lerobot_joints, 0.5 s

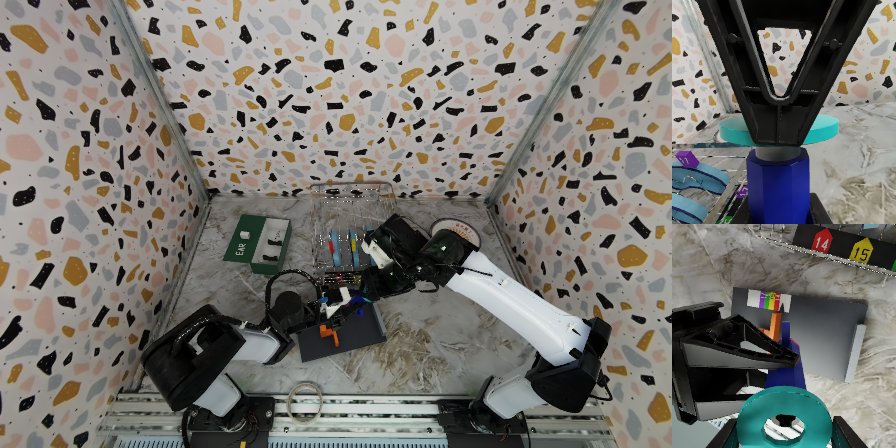R joints 48 91 95 -72 -8 30, 217 -25 247, 16 38 -91, 38 -88 -30, 51. L joints -41 88 18 72 30 10, 221 -1 191, 32 -95 4, -93 -32 -19, 28. Camera -110 67 870, 64 -1 -77, 1 -100 2
{"right_j1.pos": 48.2, "right_j2.pos": 90.9, "right_j3.pos": 95.4, "right_j4.pos": -71.8, "right_j5.pos": -8.4, "right_j6.pos": 29.5, "right_grip.pos": 55, "left_j1.pos": -41.3, "left_j2.pos": 88.4, "left_j3.pos": 18.4, "left_j4.pos": 72.1, "left_j5.pos": 30.3, "left_j6.pos": 9.7, "left_grip.pos": 30}

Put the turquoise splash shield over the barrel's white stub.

{"right_j1.pos": 48.3, "right_j2.pos": 93.3, "right_j3.pos": 95.9, "right_j4.pos": -72.0, "right_j5.pos": -8.6, "right_j6.pos": 29.6, "right_grip.pos": 48, "left_j1.pos": -41.3, "left_j2.pos": 88.4, "left_j3.pos": 18.4, "left_j4.pos": 72.0, "left_j5.pos": 30.3, "left_j6.pos": 9.7, "left_grip.pos": 17}
